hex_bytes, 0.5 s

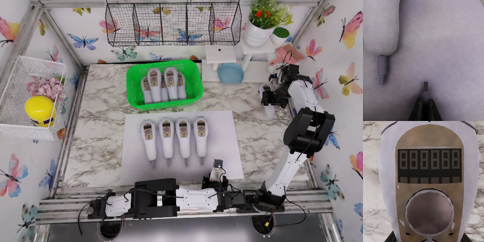R 447 824 507, -1 98 21, 100 1 0, 53. L 157 877 171, 9 68 72, 99 0 -12, 9. Camera 894, 1 90 44, 100 -2 0

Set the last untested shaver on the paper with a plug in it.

62A5CC7BE80F7DC83DDF4800800800800800800FFF
